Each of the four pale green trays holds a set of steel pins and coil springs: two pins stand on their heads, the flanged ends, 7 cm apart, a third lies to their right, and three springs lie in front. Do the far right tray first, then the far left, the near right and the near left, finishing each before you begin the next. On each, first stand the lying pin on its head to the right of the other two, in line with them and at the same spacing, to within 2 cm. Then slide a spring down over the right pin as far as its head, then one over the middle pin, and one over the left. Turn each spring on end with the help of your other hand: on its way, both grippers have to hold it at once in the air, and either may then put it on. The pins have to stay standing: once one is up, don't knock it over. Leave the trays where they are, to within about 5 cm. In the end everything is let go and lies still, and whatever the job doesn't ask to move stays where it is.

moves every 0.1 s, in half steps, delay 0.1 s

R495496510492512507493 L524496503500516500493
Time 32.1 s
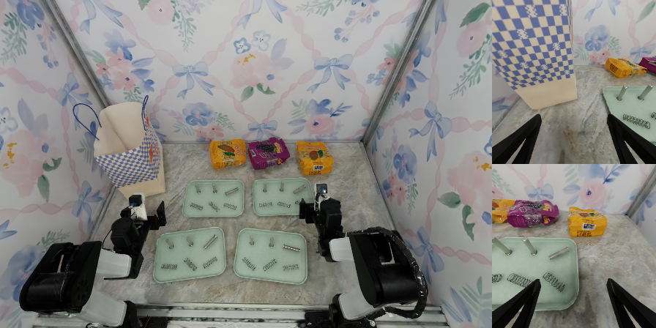C549 R558701376503541591600494500093 L406693371497521598600505502093

R489492520483526513493 L547492505498532501493
R484484530479536519489 L575488507498546499489
R484478532479542519492 L593478512500552500492
R500490515482538516495 L579474512502542501500
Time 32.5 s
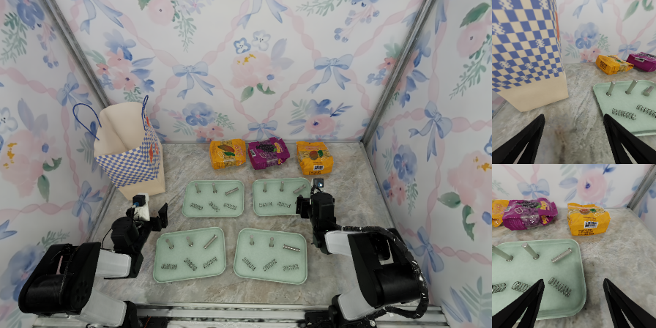C549 R554700380507548587600499492081 L412693371510523597599503489082

R504502507475540516492 L586476510502544501492
R504508507471542515493 L590476508500546500493
R499502511477534513500 L576476509502538501500
R495502512477536513492 L580474507502540501492
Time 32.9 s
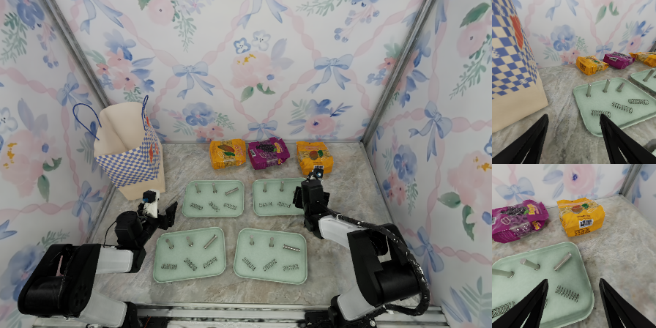C549 R553697384517557580597506475072 L424691372530524593595502469073

R497508505473540514492 L587478505501544502492
R497508505476534511500 L575478505501538502500
R495502506476536511493 L581480505500542500493
R497504503472538512493 L585488504498544501493
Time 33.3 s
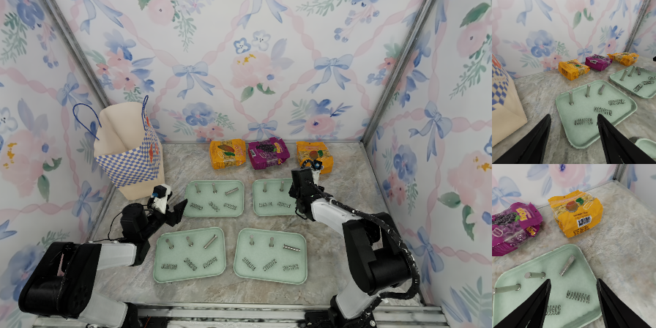C549 R551696388523566571591510460063 L434688374546523586588502452064

R497504503478532509500 L576490502498538501500
R494502502476534511492 L580490503498542501492
R495504497472538511492 L586490501498544501492
R494502502476532509500 L574492503498538501500
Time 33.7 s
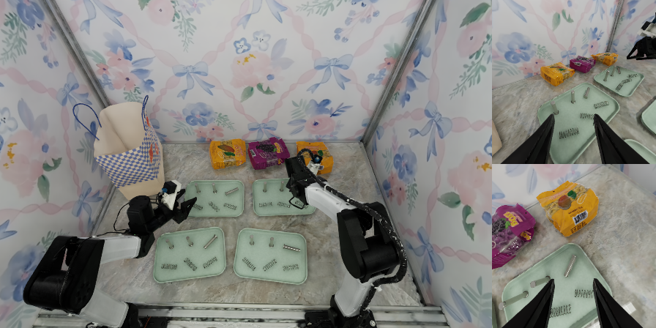C549 R549695391528575560583513446052 L445686375561523576578501437054

R494502500476534509492 L579490499498542501493
R493506492472536511492 L583492498496544501493
R492506494475530507500 L573492499498538501500
R491510492473530508493 L572492495498538501492
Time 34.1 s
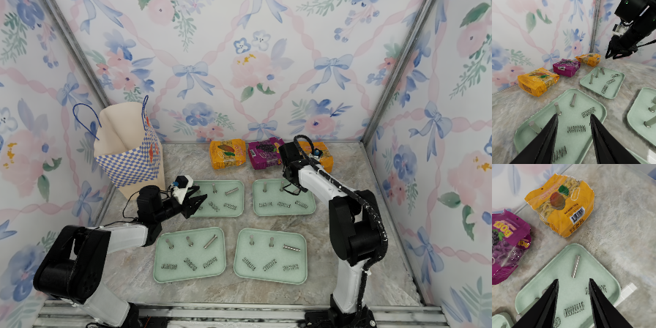C549 R547694396531582549573513432042 L457684376574523563564500423046

R492514486473528508493 L565496493496536501492
R489512491474526510500 L566494497496536501500
R492514486477522507500 L555496496498530501500
R496518480480516504500 L546500493498528501492
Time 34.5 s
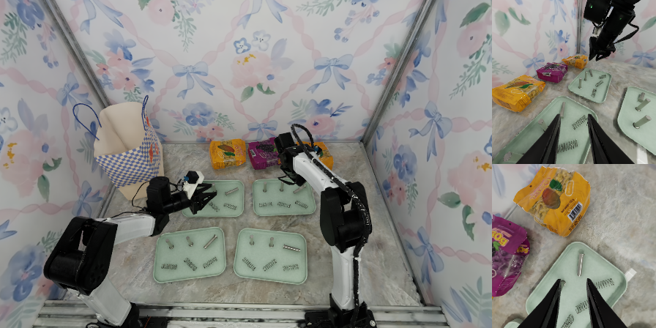C549 R545694398532587538563511423036 L466682377583524550552499414038

R500520479484512503500 L538502493498526501493
R499520484486510502500 L536498493498524501500
R499516490488508502500 L532496495498522501500
R500514494492506500500 L531496493498520501500
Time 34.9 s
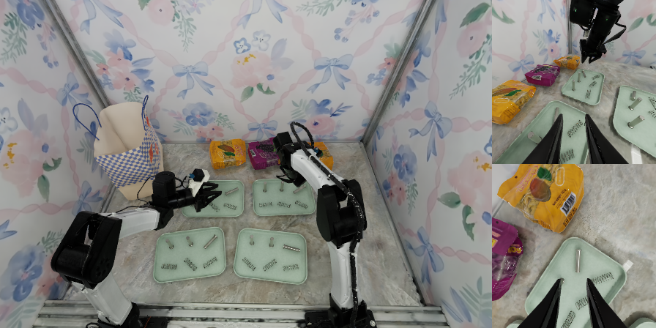C549 R545696397531590531558508419036 L471682377588524541543499410031

R502514493492506500500 L529498493498520501500
R502514493491506498500 L529500493498520501500
R502514493491506498500 L525500494500518500500
R502512493493504498500 L519500494500514500500
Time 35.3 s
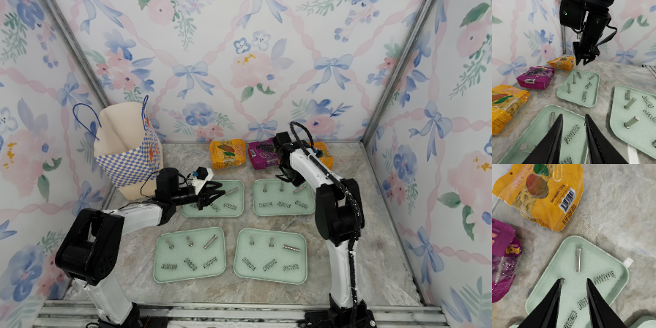C549 R544697397531590529556508418036 L474682377590525535537498407031

R504508493493504498500 L515500493500510500500
R504504493495502497500 L513500494500508500500
R504504493495502497500 L511498497500508500500
R504504493495502497500 L511498497502506499500
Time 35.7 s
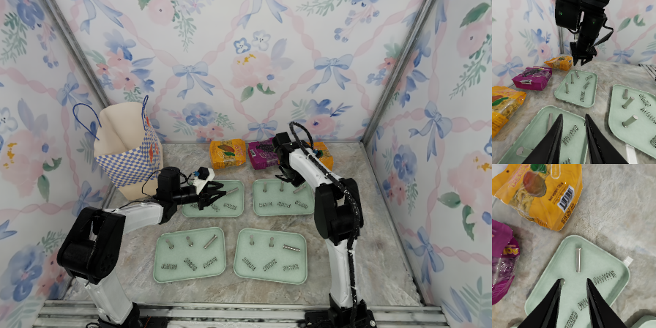C549 R544698397531591528555507417036 L475682376591525533535498406031

R503504495 L510496499502506499500
R503504497 L508498498
L506498500
L502500499
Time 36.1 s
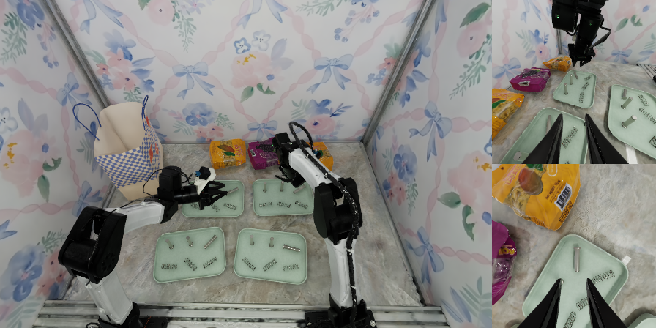C549 R544698396532591526555505416036 L476682376592525531533498405031

hold
hold
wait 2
R502522499502500501494
R502546499507500504494
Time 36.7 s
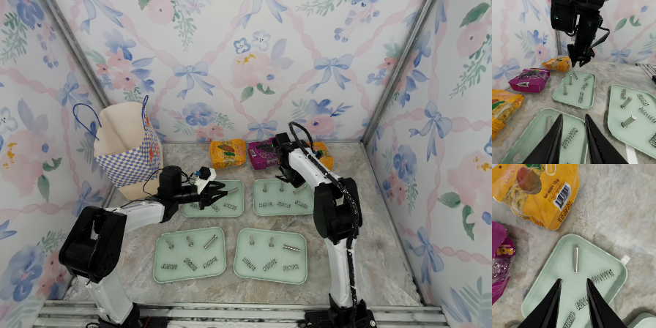C549 R544699396532591526555505416035 L476682376592525530532498405031

R501564498507502504494
R498556501511502507500
R494532514517500509500
R493516517517500507500
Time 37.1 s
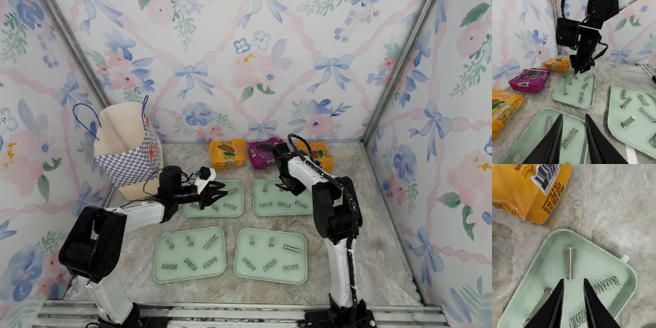C549 R545710394532591525554504416028 L476682376592525530532498405031

R493510512512500507500
R491504513512500507500
R496508507508500506500
R496514501506500505500
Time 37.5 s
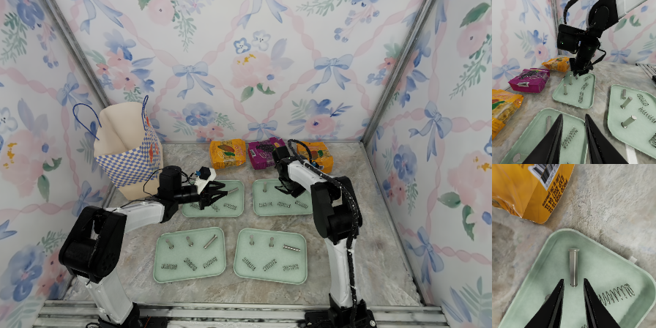C549 R545713395531591529554508416028 L476682376592525530532498405031

R496514501506500505500
R496518499504500505500
R498520499
R498514499
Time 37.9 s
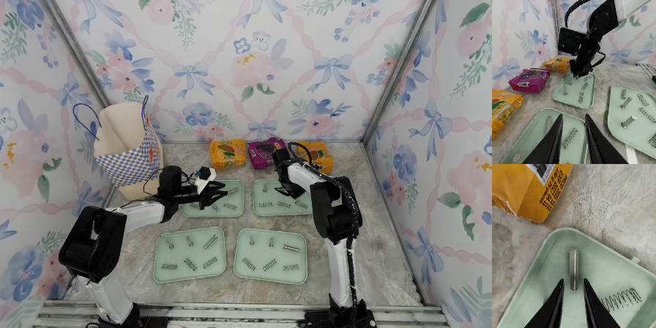C549 R544715396531590531554510416028 L476682376592525530532498405031

R497514497
R496512495
R498512494
R498512494
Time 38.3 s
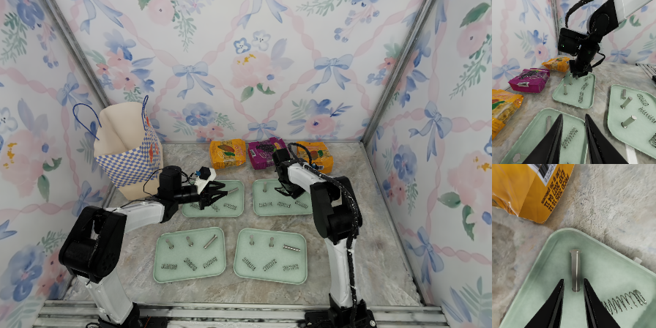C549 R544715396530590532554511416028 L476682376592525530532498405031

R498512492
R498510494
R498504499
hold
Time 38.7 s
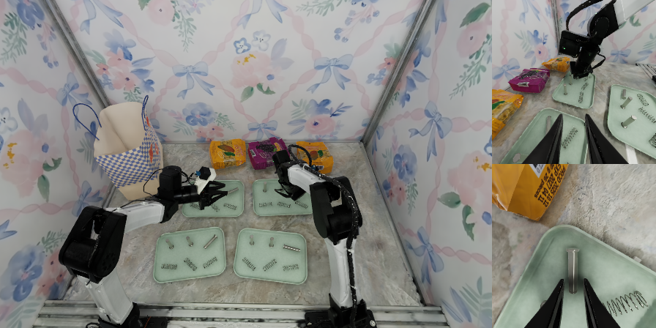C549 R544717395529590531554511416028 L476682376592525530532498405031

hold
hold
hold
hold
R502498499500500500472
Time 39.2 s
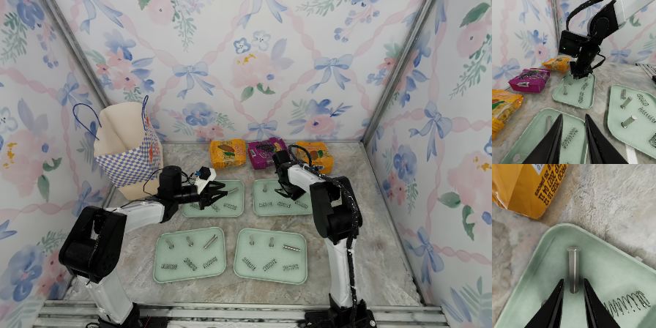C549 R544717396529591531554512416028 L476682376592525530532498405031

R500498500500500500472
R500498500500498500489
R500498500500498500489
R500498500500500500489
R500470500 L500500500534508511500
R500444500 L500500500570518523500
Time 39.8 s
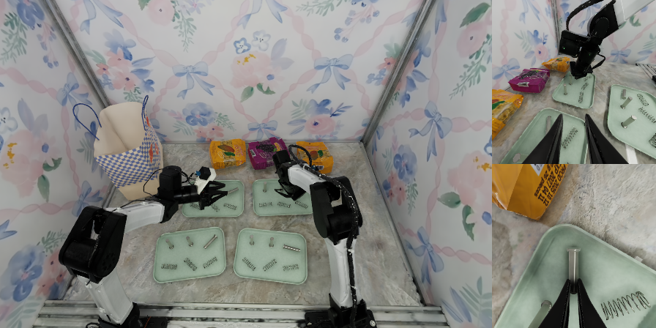C549 R544717396529591531554512416011 L476682376592525530532499405031

R500420500502494499490 L500500500598526533500
R500398506504488501490 L500500500614530539500
R495388504507474504490 L500500500621530541500
R491386505510462505490 L500500500625532542500
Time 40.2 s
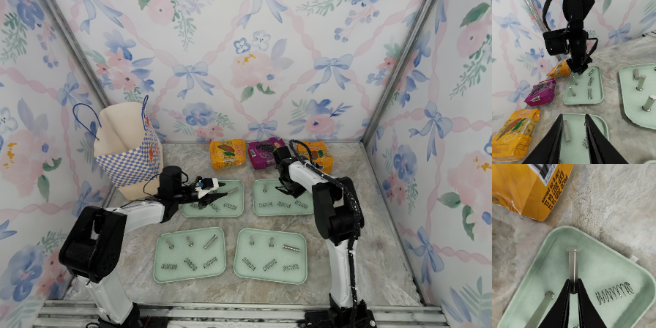C549 R544711395528591530556510418011 L476682376592525530518543411031

R479394498510452505490 L500500500625532542500
R469408493507446504490 L500500500627532541500
R455428482505442503490 L500500500628532543500
R444444475503440503490 L500498500628532543500
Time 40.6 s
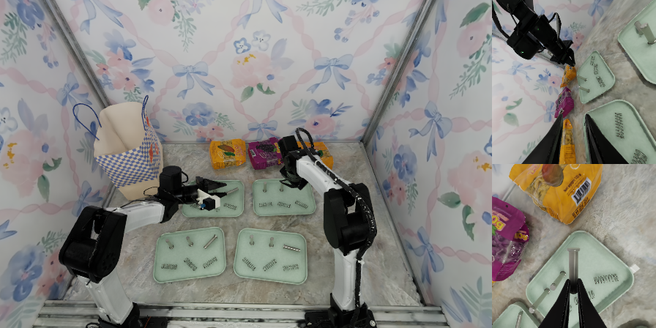C549 R542696396517591539570516431011 L476682376592525531493586450031

R437456471504440505490 L500498500593524531500
R423458473506438507490 L500498500558516520500
R415460475511438507490 L500498500530508510500
R412460478513438509490 L500498500516504504500
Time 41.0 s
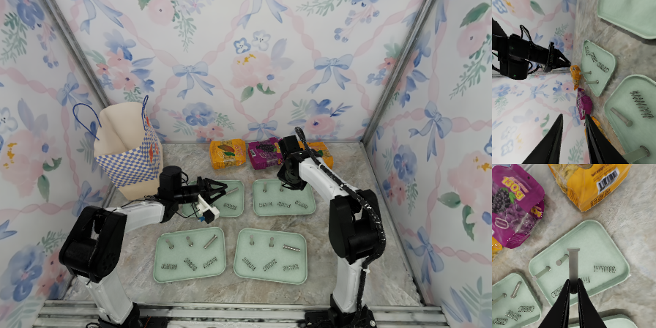C549 R535693391505592540585517451011 L476682376592525531476597492031

R414460478513438509490 L500498500509502502500
R415458480516440510490
R415458480516440510490
R412456478516440510490
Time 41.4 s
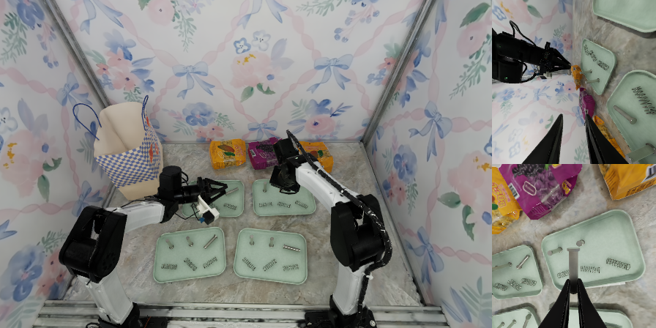C549 R525691386491591540595521475011 L476682377592525531474597498031

R412456478516438512490
R411456476516438512490
R413456474514438512490
R413456474514438512490
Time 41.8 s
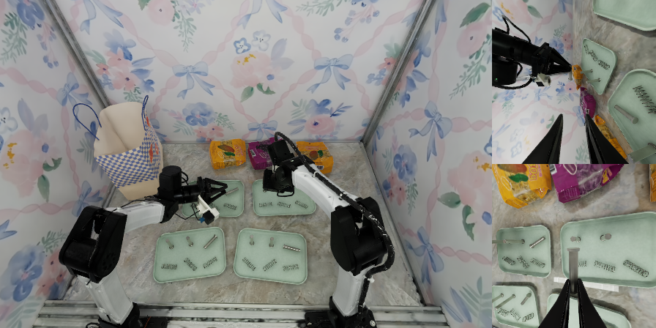C549 R515689382477590538597524501011 L476682377592525531475597499031

R432458483514454511490
R437456484514458512490 L509498502501500496500
R440454487514460512490 L514494504503500491500
R438452487514460512490 L519492507505502488500
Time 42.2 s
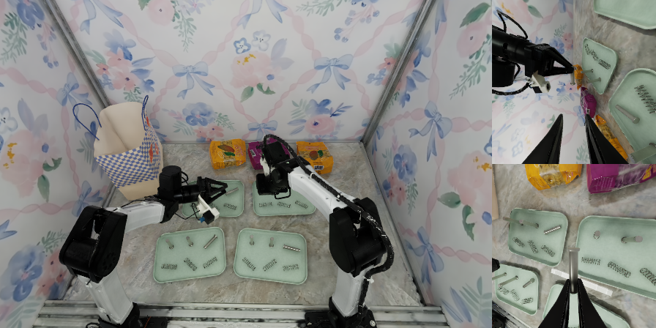C549 R507688379467589532594527521011 L476681377592523531475597499031

R445454491514468511490 L518494503503502489500
R450456492514470511490 L517490501503502491507
R454462493511474509490 L516486499505502490507
R456464492509474510490 L516486499503502491505
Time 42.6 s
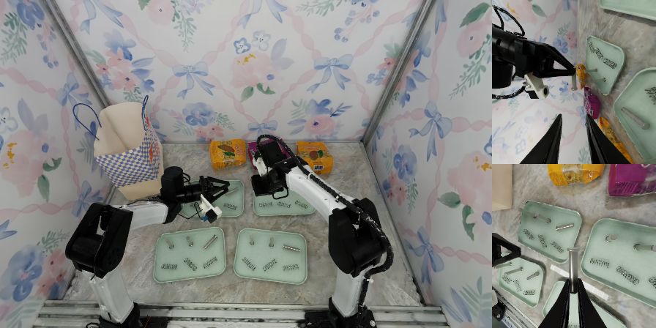C549 R503686377461587530590528534011 L478681379593519532480598502036

R456464492509474510490 L516490499503502491500
R456468492509474508490 L515492500502502491500
R458472492507476508490 L515492502502502491500
R458476492506478507490 L513492502502500493500
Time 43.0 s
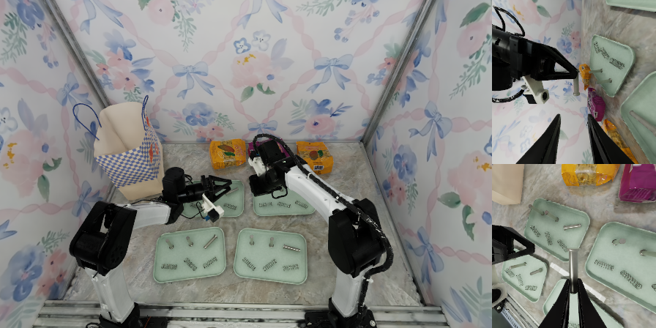C549 R500684376457586528586529541011 L480680379594514532484599505038

R465480494506482507490 L511492501
R470484497504486507490 L508490500
R474486497504488507490 L504494501
R475486499504490505490 L504496501
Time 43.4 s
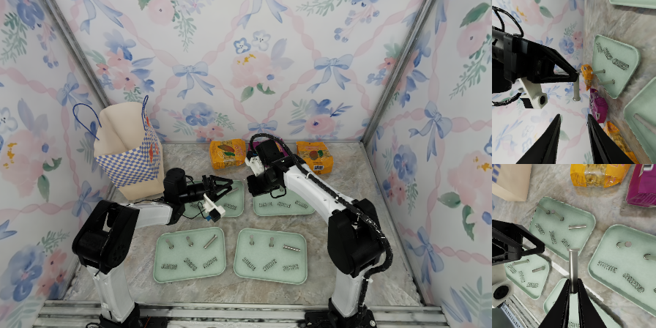C549 R498683375455585527584529546011 L481679379594512532486599506038

R477486501504492505490 L504498501
R477486501504492505490 L504498501
R479486500504492505490
R484490501503494503490
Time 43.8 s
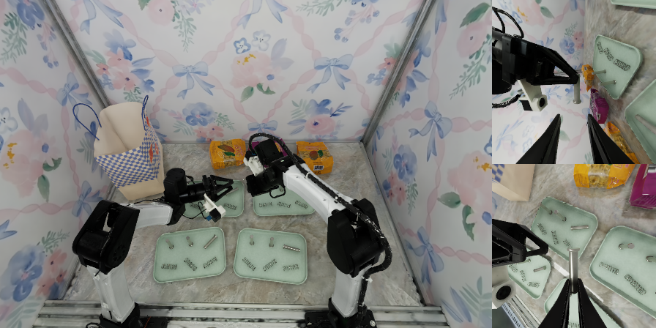C549 R496682375454585527583530548011 L482679379594511531486599506038

R490494503
R497498503
hold
hold
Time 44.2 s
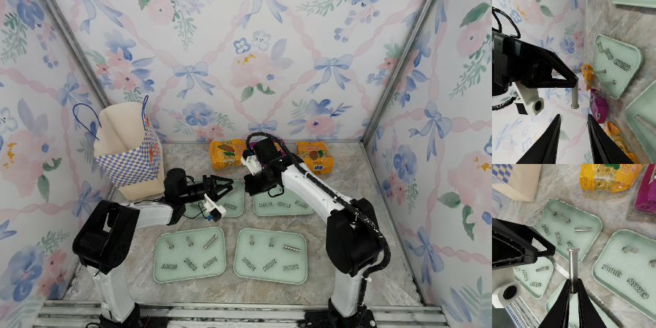C549 R495681375452584526581531550011 L482679379594512532486599505038

hold
L518504503
L531508507
L539510511
L531506512
L521498515
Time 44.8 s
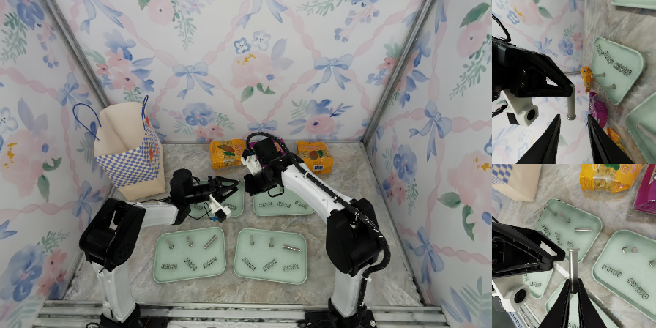C549 R495681375452584526581531550011 L487681379594512531486599504038

L517494514
L519492513
L518494511
L518494511
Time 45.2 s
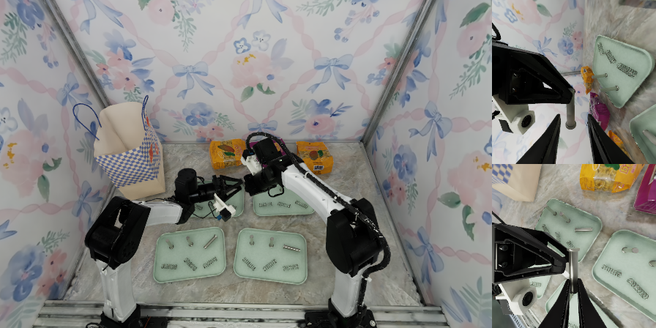C549 R495681375452584526581531550011 L490681381594512531486599505038

L516496512
L516496510
L509498508
L504500505
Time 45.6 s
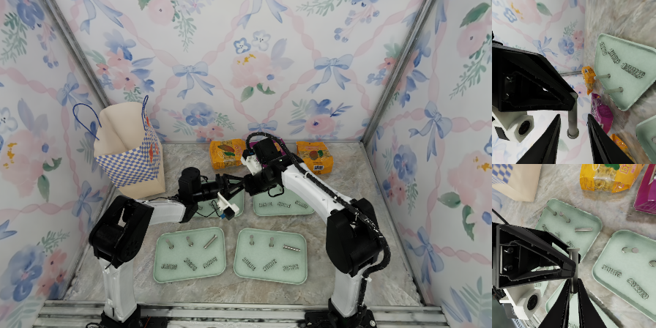C549 R495681375452584526581531550011 L492681382594511532486599506038

L501500504
L499500504
hold
hold
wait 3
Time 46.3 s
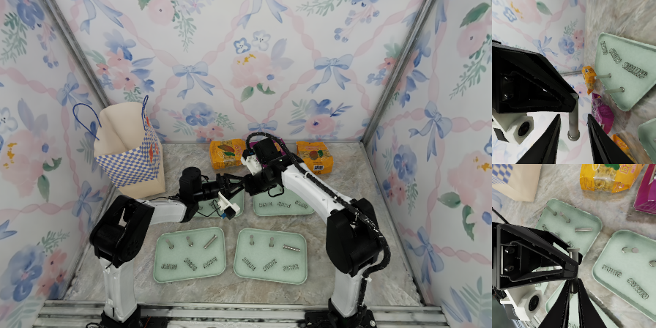C549 R495681375452584526581531550011 L493681382594511532486599506038

hold
hold
hold
hold
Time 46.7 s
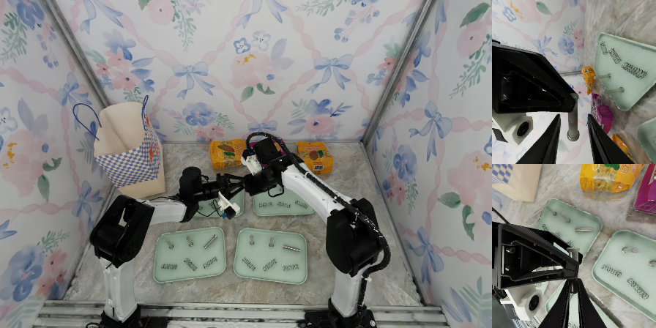C549 R495681375452584526581531550011 L493681382594512532486599506038

hold
hold
L500498500500500500461
L500498500500500500461
L500500500500500500484
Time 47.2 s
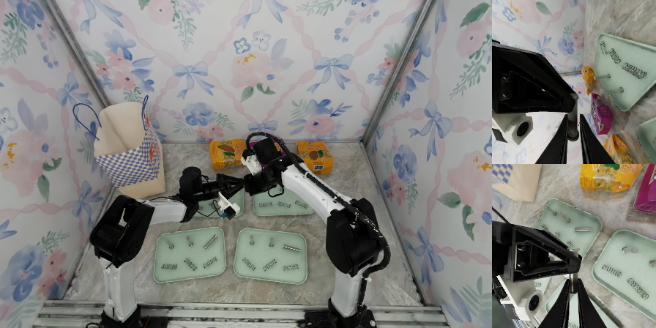C549 R495681375452584526581531550011 L493681382594512532486599506014

L498502501500500500489
L498502501500500500489
L500502500500500500489
R500500500501500502522
R500500500501500502522
R500500500500500500518
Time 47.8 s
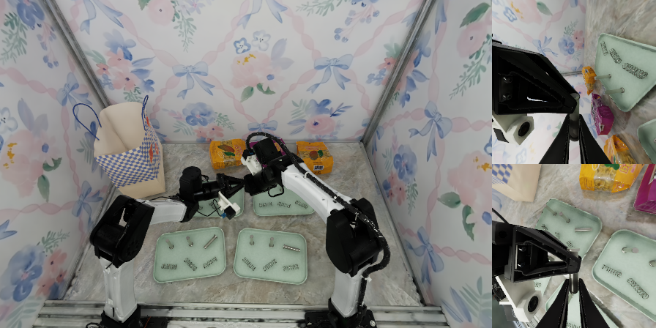C549 R495681376452584526581531550023 L493681382594512532486599505012

R501502496
R503502495 L500494500
R503502495 L500494500
R503494497 L500494500464496486490
R504486499 L500494500425492474490
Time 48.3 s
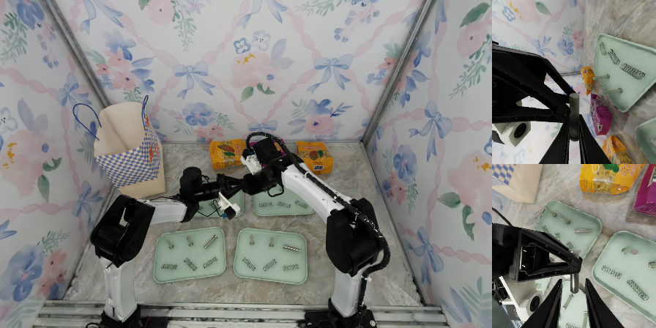C549 R495681376452584527581530550032 L493681382594512531486599503012

R504476505 L500494500395490463490
R501468510 L500494500379488457490
R498476515 L500494500370486456490
R499492517493500498500 L501494498374488456490
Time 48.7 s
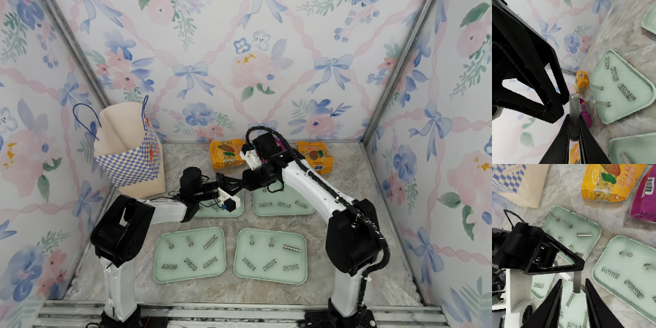C549 R494675378451582529581530551032 L493682382594512531502591458012

R503510510493500496500 L499494498402490465490
R502516508491498497500 L500494500409490469490
R500514506493498496500 L500494500414492470490
R498508513495498497500 L500494500414492470490
